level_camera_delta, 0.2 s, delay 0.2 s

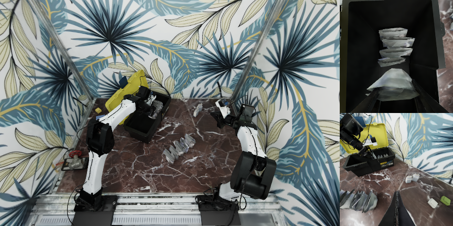R 240 659 520, -62 38 68, 74 0 67, 0. L -126 770 628, 22 87 43, 90 -1 -44, 56. Camera 894, 0 78 62, 100 0 0

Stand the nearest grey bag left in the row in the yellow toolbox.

R500500500500500500500 L497515501499498501483
